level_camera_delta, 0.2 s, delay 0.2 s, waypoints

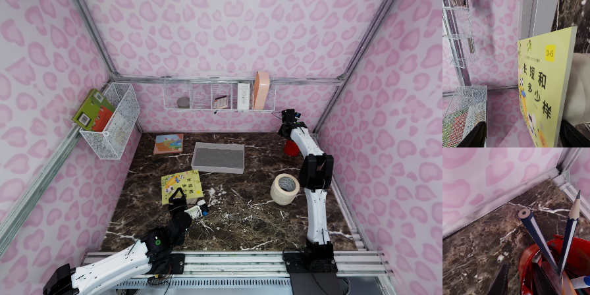R 395 771 740, 36 75 56, 84 0 -54, 23. L -168 735 340, -8 23 97, 8 97 -23, 76. Camera 880, 0 77 64, 100 0 0

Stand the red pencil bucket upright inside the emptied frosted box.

R502505499498500499494 L501504478487501502502
